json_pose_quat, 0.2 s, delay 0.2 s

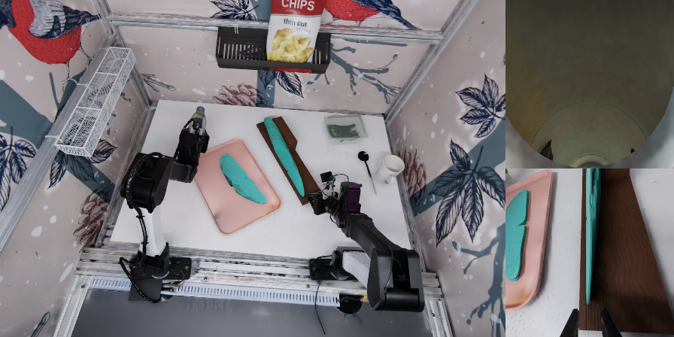R 257 -225 57, 62 50 -60, 38 -87 -32, 17. L 520 227 102, 96 3 -27, -5 -96 -28, 62. Camera -151 11 969, 50 -2 -87, 0 -100 2
{"right": {"position": [0.257, -0.225, 0.057], "rotation": [0.231, -0.887, -0.116, -0.382], "gripper": 0.017}, "left": {"position": [0.520, 0.227, 0.102], "rotation": [0.096, -0.789, 0.104, -0.598], "gripper": 0.062}}

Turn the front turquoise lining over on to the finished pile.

{"right": {"gripper": 0.016}, "left": {"position": [0.485, 0.185, 0.183], "rotation": [0.333, -0.715, 0.257, -0.559], "gripper": 0.022}}
